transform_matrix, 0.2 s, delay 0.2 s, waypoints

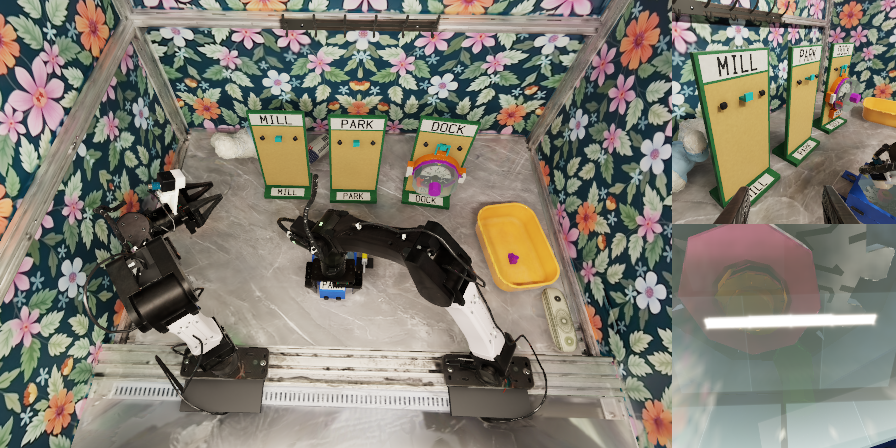R 182 55 39, -19 -3 -98, -1 -100 4, 91. L 320 333 259, 63 -78 0, -78 -63 2, 41. Camera -187 37 990, 51 2 -86, 3 -100 0
right matrix: 0.981 -0.009 -0.193 0.182 -0.015 -0.999 -0.034 0.055 -0.193 0.036 -0.981 0.039; gripper: 0.091
left matrix: 0.015 -0.779 0.627 0.320 0.011 -0.626 -0.779 0.333 1.000 0.019 -0.001 0.259; gripper: 0.041

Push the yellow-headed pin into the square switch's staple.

right matrix: 0.987 -0.009 -0.163 0.186 -0.013 -1.000 -0.023 0.059 -0.163 0.025 -0.986 0.041; gripper: 0.092
left matrix: 0.013 -0.777 0.629 0.319 0.009 -0.629 -0.777 0.333 1.000 0.016 -0.001 0.259; gripper: 0.040
